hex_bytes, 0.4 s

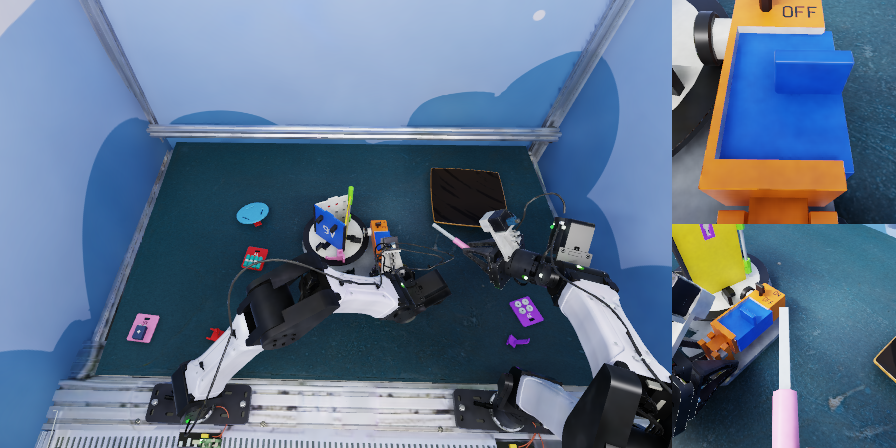R 282 681 402, -64 48 60, 69 3 72, 11. L 117 821 435, -8 57 82, 100 0 10, 37. Camera 847, 0 82 57, 100 0 0

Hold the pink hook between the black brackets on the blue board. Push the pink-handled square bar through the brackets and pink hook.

800800800800800800FFF7F98008007FA7F480AA87
